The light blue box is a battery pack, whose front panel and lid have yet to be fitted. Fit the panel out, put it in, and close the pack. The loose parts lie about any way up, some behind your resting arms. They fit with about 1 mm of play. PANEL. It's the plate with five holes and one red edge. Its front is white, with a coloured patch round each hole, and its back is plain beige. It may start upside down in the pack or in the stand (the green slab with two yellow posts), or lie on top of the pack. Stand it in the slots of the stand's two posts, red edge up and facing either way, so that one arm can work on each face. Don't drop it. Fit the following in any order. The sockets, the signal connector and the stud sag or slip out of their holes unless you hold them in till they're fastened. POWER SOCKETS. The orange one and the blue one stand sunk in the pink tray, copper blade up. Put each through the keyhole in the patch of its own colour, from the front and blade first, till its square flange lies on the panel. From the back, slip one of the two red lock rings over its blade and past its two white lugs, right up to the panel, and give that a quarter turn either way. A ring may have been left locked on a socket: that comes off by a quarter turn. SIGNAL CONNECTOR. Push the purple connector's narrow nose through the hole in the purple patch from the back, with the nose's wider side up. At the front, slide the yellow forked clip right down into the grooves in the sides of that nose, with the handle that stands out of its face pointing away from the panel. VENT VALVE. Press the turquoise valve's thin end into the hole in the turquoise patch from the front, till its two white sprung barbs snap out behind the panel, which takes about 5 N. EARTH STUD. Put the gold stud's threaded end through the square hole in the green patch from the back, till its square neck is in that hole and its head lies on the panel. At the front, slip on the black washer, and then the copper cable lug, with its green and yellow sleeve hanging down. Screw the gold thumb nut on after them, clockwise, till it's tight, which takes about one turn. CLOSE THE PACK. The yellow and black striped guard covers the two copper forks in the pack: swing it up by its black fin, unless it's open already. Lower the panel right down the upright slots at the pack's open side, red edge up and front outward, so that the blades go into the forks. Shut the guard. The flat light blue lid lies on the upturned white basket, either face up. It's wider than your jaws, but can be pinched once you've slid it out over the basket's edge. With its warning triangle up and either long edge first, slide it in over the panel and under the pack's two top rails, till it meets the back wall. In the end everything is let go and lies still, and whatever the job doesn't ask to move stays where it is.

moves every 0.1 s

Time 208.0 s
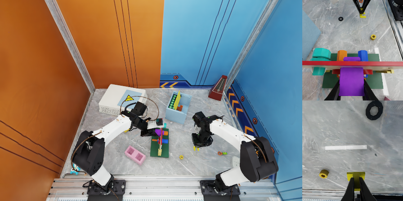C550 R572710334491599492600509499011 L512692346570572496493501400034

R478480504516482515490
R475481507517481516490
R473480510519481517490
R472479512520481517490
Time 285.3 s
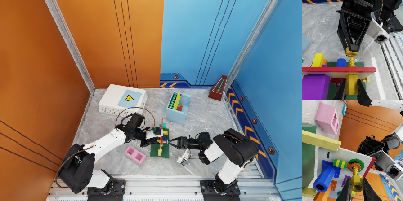C550 R526691332400502509495406467021 L513691332581559494493501400018

R499502500
hold
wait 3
R499500499
R497501499
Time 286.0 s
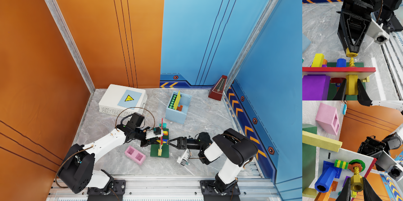C550 R526692332400503509495406468021 L513691332581559494493501400018

R496501499
R496500499
R497501501
R499501501
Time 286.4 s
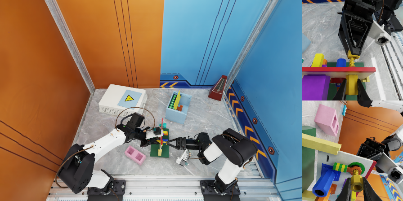C550 R525692331400503508495406467021 L513691332581559494493501400018

hold
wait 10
R498500501
R497500501
R495500501
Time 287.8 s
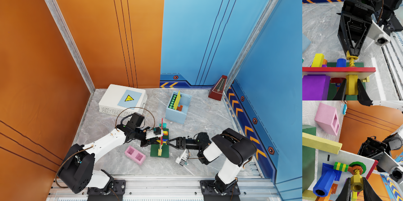C550 R524692332400503509494405468021 L513691332581559494493501400018

R494499500
R495499499
R498499499
R499500499
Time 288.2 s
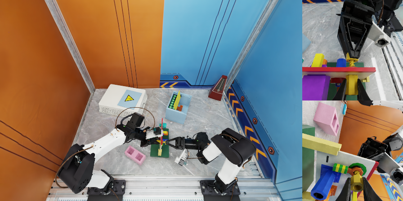C550 R523692332400503509494405468021 L513691332581559494493501400018

hold
hold
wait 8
R498500499
R496500500
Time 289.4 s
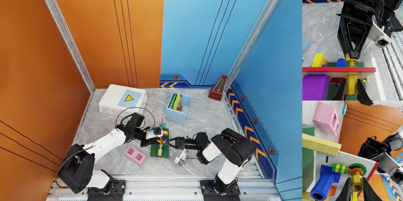C550 R523692332400503509494406468021 L513691332581559494493501400018

R496500500478500503490
R497501500455500505490
R499500500437500506490
R500500499428500507490
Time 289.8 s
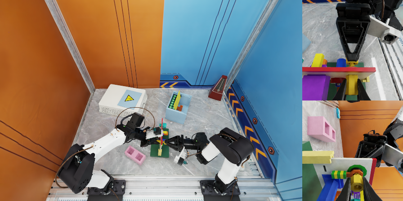C550 R522692332400502509498400498021 L513691332581559494493501400018

R500500499423500507490
R500500499421500507490
R500501499420500507490
R500500499419500507490
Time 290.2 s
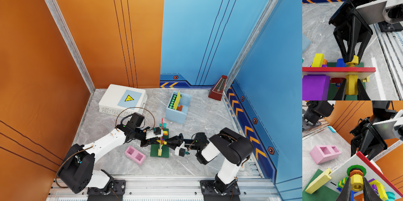C550 R522692332400501509505432573021 L513691332581559494493501400018

R500500499419500507490
R500500499418500507490
R500500499418500507490
R500501499418500507490
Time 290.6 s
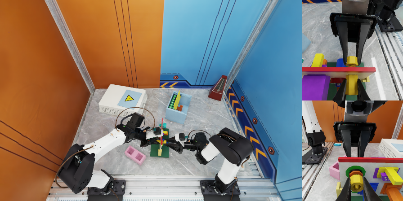C550 R521692332400500509509503600021 L513691332581559494493501400018

R501500499418500507490
R501500499418500507490
R501500499418500507490
R501500499419500507490
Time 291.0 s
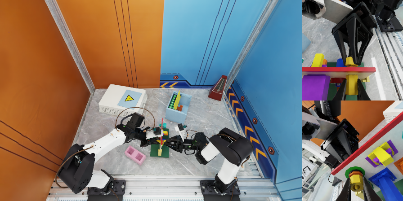C550 R521692332400500510507566575021 L513691332581559494493501400018

R501500499419500507490
R501500500419500507490
R501500500419500507490
R501500500419500507490
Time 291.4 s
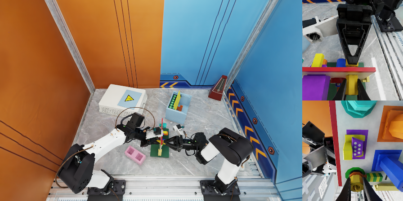C550 R520692332401500510500600496021 L513691332581559494493501400018

R501500500441500505490
R502500500464500503490
R502500500482500501490
R502501500492500501490
